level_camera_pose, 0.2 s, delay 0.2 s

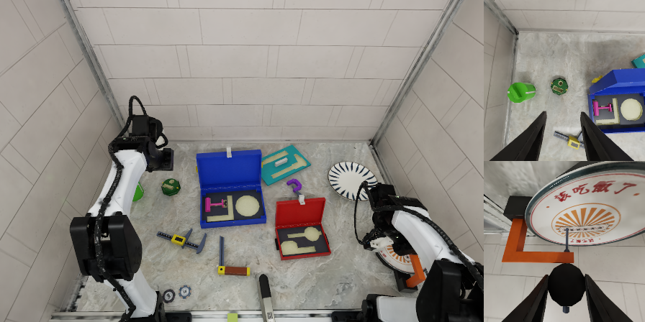R 519 749 316, 73 68 -8, 8 3 100, 50. L -262 666 560, -1 85 53, 100 0 3, 49. Camera 886, 1 76 65, 100 -1 0
R630687329573568492508503600050 L435667390499585553600500503049

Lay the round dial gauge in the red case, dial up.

R629682328573568490508506599043 L435667390499585553600500503050
